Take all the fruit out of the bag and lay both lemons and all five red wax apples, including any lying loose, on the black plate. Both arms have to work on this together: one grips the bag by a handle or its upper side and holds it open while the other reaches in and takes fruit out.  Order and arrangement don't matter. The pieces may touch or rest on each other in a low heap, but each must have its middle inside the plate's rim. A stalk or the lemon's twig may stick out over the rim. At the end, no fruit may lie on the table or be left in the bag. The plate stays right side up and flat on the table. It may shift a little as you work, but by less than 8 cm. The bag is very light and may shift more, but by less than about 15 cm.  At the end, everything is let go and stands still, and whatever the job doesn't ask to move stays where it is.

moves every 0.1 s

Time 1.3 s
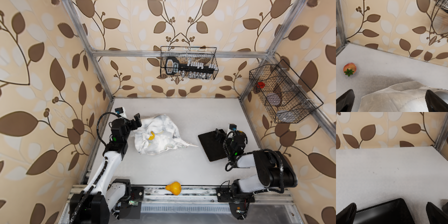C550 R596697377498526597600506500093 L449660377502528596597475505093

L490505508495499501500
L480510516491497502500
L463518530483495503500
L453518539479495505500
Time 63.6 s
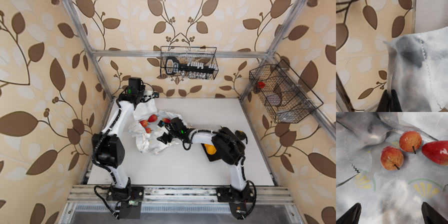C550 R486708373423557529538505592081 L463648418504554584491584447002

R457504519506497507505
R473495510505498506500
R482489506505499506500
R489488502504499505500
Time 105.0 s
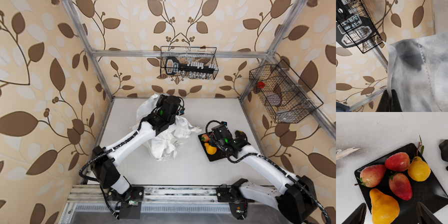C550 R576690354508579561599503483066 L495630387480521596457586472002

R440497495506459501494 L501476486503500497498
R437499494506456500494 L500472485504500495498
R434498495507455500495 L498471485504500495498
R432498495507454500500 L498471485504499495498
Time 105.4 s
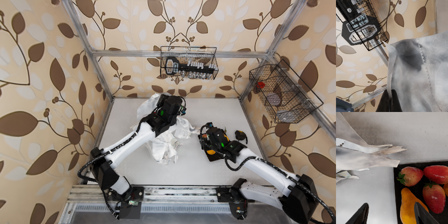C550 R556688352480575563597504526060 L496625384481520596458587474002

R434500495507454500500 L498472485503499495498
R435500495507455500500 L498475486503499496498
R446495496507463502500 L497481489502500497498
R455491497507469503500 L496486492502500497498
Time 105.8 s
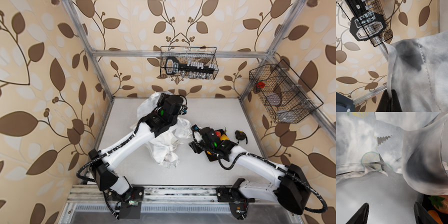C550 R539690350458574552579503561059 L496621382481518596460588475002

R471489499506480503500 L496488494502500497498
R483490500505488503500 L497489495502500497498
R491494500503493502500 L497490495
R494496500502495501500 L498490496
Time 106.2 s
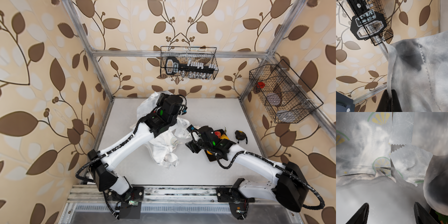C550 R535689350450572549572502569059 L496620381481518596460588476002

R495496500502496501500 L498491496
R496496500502497501500 L499493497
R497497500 L500496499
R498498500
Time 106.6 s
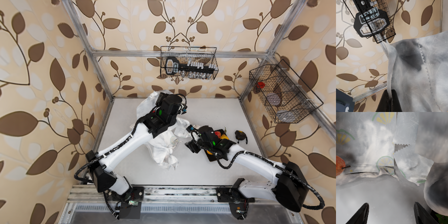C550 R534688350449571549570502571059 L495618380481517597462589477002

hold
hold
hold
hold
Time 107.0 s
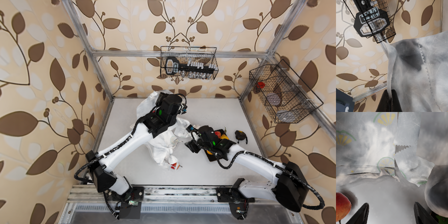C550 R533688350448570549570501572059 L495618380481517597462590477002

hold
hold
hold
hold
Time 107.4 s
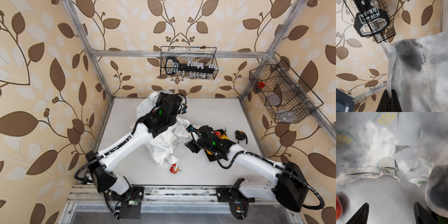C550 R533688350448570549570501572059 L495618380481517597462590477002

hold
hold
hold
hold
L492507505497500497498
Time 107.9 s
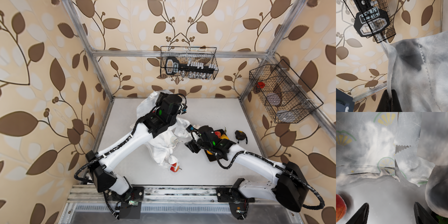C550 R533688350448570549570501572059 L495618380481517597462590477002

L484514509495501494498
L477520513493502491498
L473524514493503489498
L475528513492505488498
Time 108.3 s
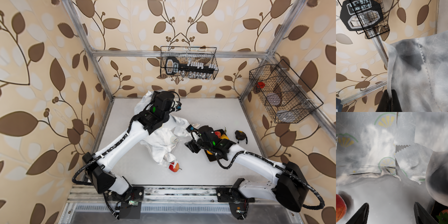C550 R533688350448570549570501572059 L487622385481523595470591472002

L478531513491506488498
L482531516490506489498
L483532518490506489498
R497504488499498499500 L485532519490506489498
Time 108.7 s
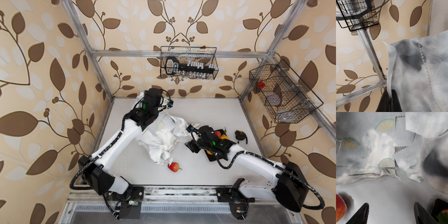C550 R533687350448570549569501572059 L477627390484531594480592466002

R494507476499495499500 L486534521489506490498
R492512462498492498507 L488536521489506491498
R493516455497492497507 L490539522488506491498
R493518454497492496510 L492540522488506492498
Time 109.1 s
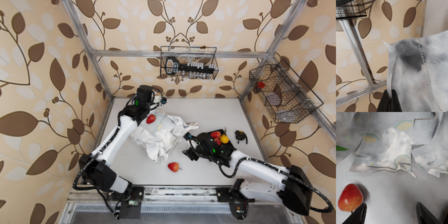C550 R528689337442570542560501580067 L470634397488539591488591459002

R494519453497493495506 L493539520489505491498
R496521454496493495509 L494535518490505492498
R497521455496494494506 L495531516491505492498
R495526462497496495506 L497526514492504493498
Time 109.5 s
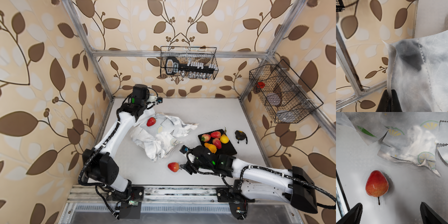C550 R524693321439572533549502587077 L465643402491548587494587452002

R492532468497498495500 L498522512493504494498
R492535482498501496500 L502515507496504495498
R490534494499504498500 L504510504497504496498
R492521503500505500500 L505508502498503497498
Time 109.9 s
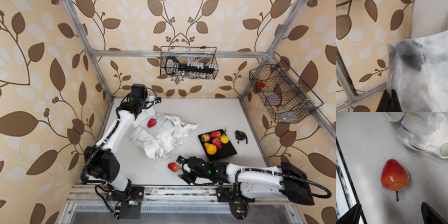C550 R522703313442576529546502589079 L464645404494551586496586449002

R495510505501504501500 L504508502498503498498
R497502505501503502500 L503508502498502498498
R499502504501503501500 L503508502498502498498
R501504503 L502507502
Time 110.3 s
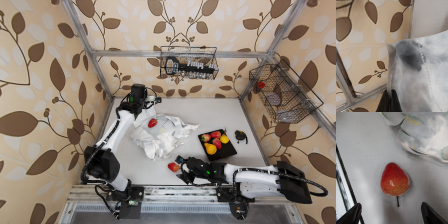C550 R520703313440574530547502588079 L465646404495551586496586449002

R502505503 L501507502
R503506502 L501505501
R503505501 L500503500
R502504500
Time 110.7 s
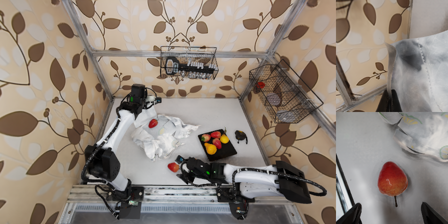C550 R520704314441574532549502587079 L465647404497552585497585448002

hold
hold
hold
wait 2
R494508504
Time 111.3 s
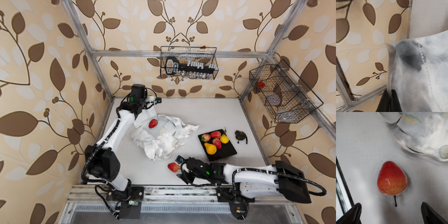C550 R521704314441575532549501587079 L465647404497552585497585448002

R487517509
R482523512
R479522513
R478514513501499503500
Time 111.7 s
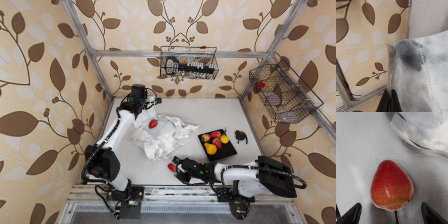C550 R517714316445578531550500587079 L465648404497553585497585447002

R477509512502498505500
R481500510502498505500
R483493508502498506500
R488491506501498504460
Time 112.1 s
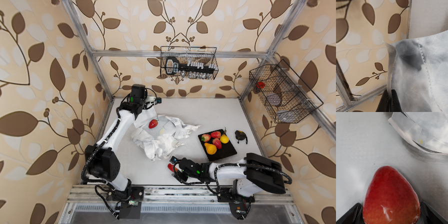C550 R514718318444577532550501586070 L465648404497553585497585447002

R490491504501498503460
R492492504501498503469
R492492503501498502477
R497485503501499502477
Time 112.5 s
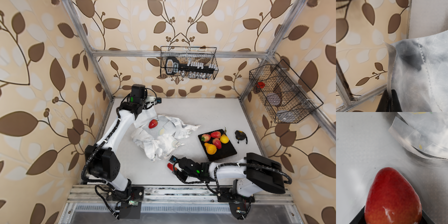C550 R513716319443575532549501587053 L465648404497553585497585447002

R503478502500500501477
R515466500499501499490
R523454499499501498490
R527451498498501496490
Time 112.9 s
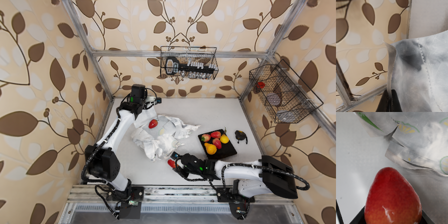C550 R514703320439572534550502586053 L465648404497553585497585447002

R530457496497502494490
R529475494496501491490
R528488492496501490490
R522500493496500491490
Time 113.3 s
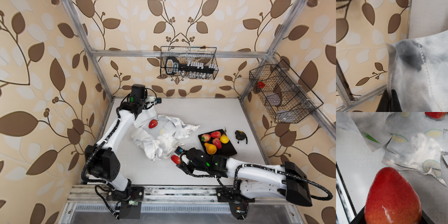C550 R519692320441574534552502586053 L465648404497553585497585447002

R516504494497500493490
R511503496498500496490
R507500497
R505498498
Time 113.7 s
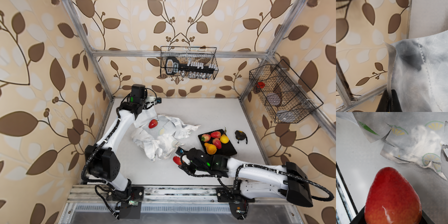C550 R521693319445577533552501586053 L465648404497552585497585447002

R505498498
R504498499
R502498499
hold
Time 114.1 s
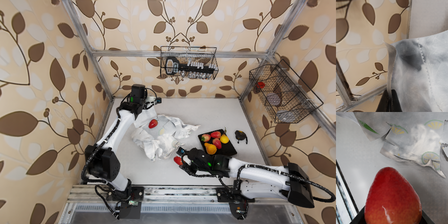C550 R523693319445577532552501586053 L465647404497552585497585447002

hold
hold
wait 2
R513499504500501500490
R526499508499503499490
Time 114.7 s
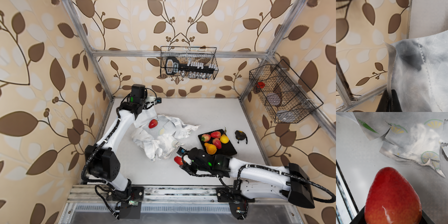C550 R524692320445576533553502585053 L465647404497552585497585448002

R550501515499505498490
R567509516497506495490
R580517515495506492490
R582519512494504492490
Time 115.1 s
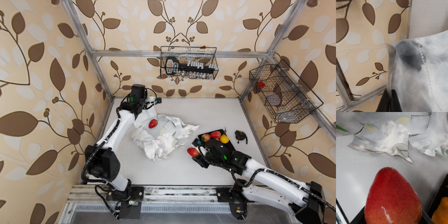C550 R545688330449575542564501577053 L465647404497552585497585448002

R581520509493501492490
R578520505492499492490
R573519503491497493490
R569516502491495496490
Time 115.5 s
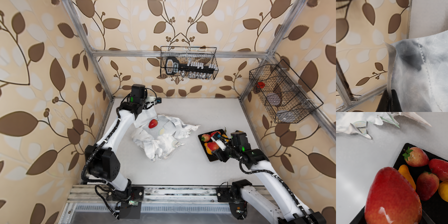C550 R571691338460580546575499566053 L465647404497552585497585448002

R554525503494492498490
R541540504496490500490
R516550499498487502490
R503552498500489502490
